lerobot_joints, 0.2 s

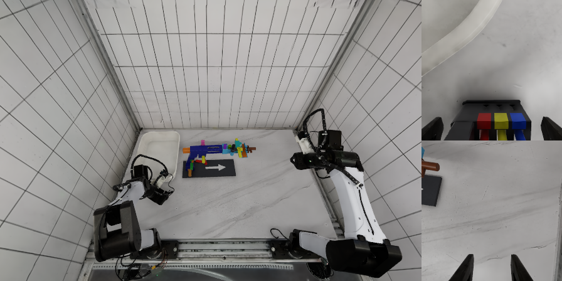R joints -9 70 77 -63 -12 -15, 300 -317 271, 57 11 -82, 18 -98 -1, 35. L joints 15 78 36 -34 13 43, 246 325 37, 28 -17 -94, -52 -86 0, 88. Camera -120 61 893, 65 0 -76, 0 -100 0
{"right_j1.pos": -9.2, "right_j2.pos": 69.8, "right_j3.pos": 77.3, "right_j4.pos": -63.3, "right_j5.pos": -11.6, "right_j6.pos": -14.7, "right_grip.pos": 38, "left_j1.pos": 15.2, "left_j2.pos": 77.7, "left_j3.pos": 35.8, "left_j4.pos": -33.9, "left_j5.pos": 13.0, "left_j6.pos": 42.6, "left_grip.pos": 95}

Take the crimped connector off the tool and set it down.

{"right_j1.pos": -9.2, "right_j2.pos": 69.8, "right_j3.pos": 77.3, "right_j4.pos": -63.3, "right_j5.pos": -11.6, "right_j6.pos": -14.7, "right_grip.pos": 39, "left_j1.pos": 14.8, "left_j2.pos": 78.4, "left_j3.pos": 35.4, "left_j4.pos": -32.3, "left_j5.pos": 13.2, "left_j6.pos": 42.0, "left_grip.pos": 95}
